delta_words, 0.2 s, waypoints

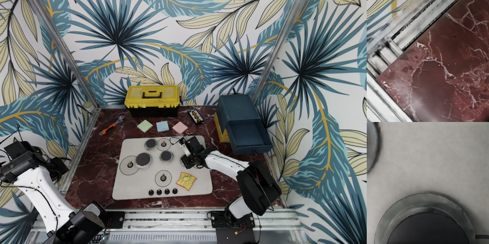R 37 830 398, -27 88 38, 80 -1 60, 60. L -513 660 245, -28 93 26, 68 0 73, 52. Camera 888, 1 78 62, 100 -1 0

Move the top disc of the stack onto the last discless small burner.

R left 1 down 2 ccw 1 close 5 L right 0 tipaway 0 open 1
